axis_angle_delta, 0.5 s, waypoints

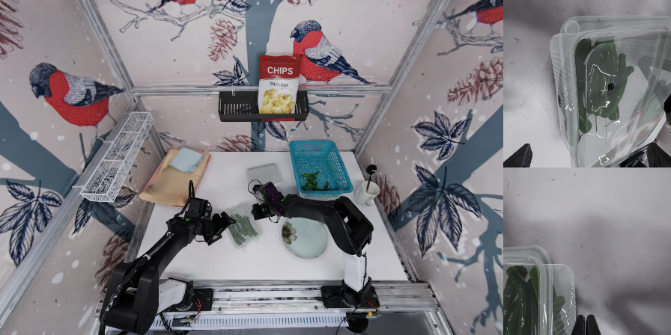R 333 47 34, 23 57 -79, 40 -79 -45, 0. L 239 161 78, 25 -59 -77, 39 -67 63, 89. Camera -107 60 898, 64 -1 -77, -2 -100 0

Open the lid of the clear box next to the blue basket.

right position: 0.3 0.5 0.4; rotation: 0.23 -0.81 -0.54 1.8
left position: 1.7 -0.6 2.1; rotation: -0.46 -0.88 0.08 5.9; gripper: 9.0
